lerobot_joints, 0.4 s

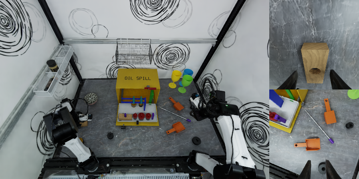R joints -13 64 68 -70 -15 -30, 244 -313 229, 43 17 -89, 36 -93 0, 28. L joints 31 105 63 -47 0 110, 272 463 26, 2 0 -100, -98 -17 -2, 58. Camera -119 63 901, 64 -2 -77, -1 -100 1
{"right_j1.pos": -13.4, "right_j2.pos": 63.8, "right_j3.pos": 67.6, "right_j4.pos": -70.2, "right_j5.pos": -15.0, "right_j6.pos": -30.3, "right_grip.pos": 30, "left_j1.pos": 30.8, "left_j2.pos": 105.1, "left_j3.pos": 62.8, "left_j4.pos": -46.6, "left_j5.pos": 0.5, "left_j6.pos": 110.0, "left_grip.pos": 64}

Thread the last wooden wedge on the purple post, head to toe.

{"right_j1.pos": -13.4, "right_j2.pos": 63.8, "right_j3.pos": 67.6, "right_j4.pos": -70.2, "right_j5.pos": -15.0, "right_j6.pos": -30.3, "right_grip.pos": 31, "left_j1.pos": 30.9, "left_j2.pos": 107.2, "left_j3.pos": 62.5, "left_j4.pos": -45.8, "left_j5.pos": 0.6, "left_j6.pos": 110.1, "left_grip.pos": 64}
